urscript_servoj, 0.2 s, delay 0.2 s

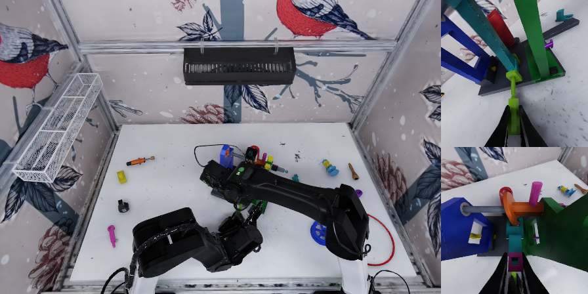R joints 57 116 100 -62 46 75, 336 -17 165, 66 -28 -70, -40 -92 -1, 20. L joints -65 110 37 32 -49 -1, 272 11 38, 90 -13 -42, -35 -79 -50, 15. Camera -126 71 876, 65 0 -76, -1 -100 0
servoj([0.9895, 2.0177, 1.7446, -1.0850, 0.8009, 1.3012]) # right
rq_move(199) # right
servoj([-1.1314, 1.9211, 0.6451, 0.5650, -0.8631, -0.0123]) # left
rq_move(215) # left

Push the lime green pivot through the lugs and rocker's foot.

servoj([-1.1027, 1.9495, 0.6940, 0.5600, -0.8477, 0.0077]) # left
rq_move(231) # left
